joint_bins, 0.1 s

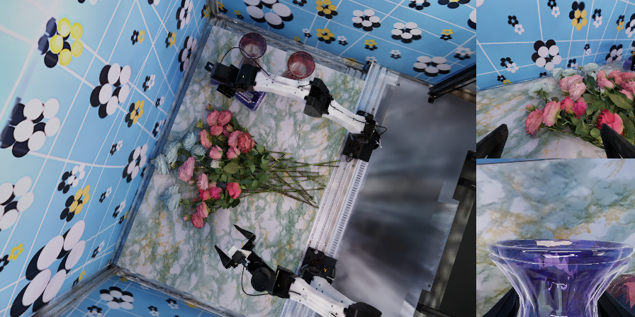R joints 3 150 142 -60 11 8, 590 -308 51, 37 -18 -91, -16 -98 13, 69. L joints 2 66 26 30 23 4, 366 251 199, 92 -35 -18, -36 -93 1, 93. Camera 405 40 1210, 2 -6 -100, -93 -36 0

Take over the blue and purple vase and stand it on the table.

128 121 116 136 129 128 173 128 128 128 128 128 128 255
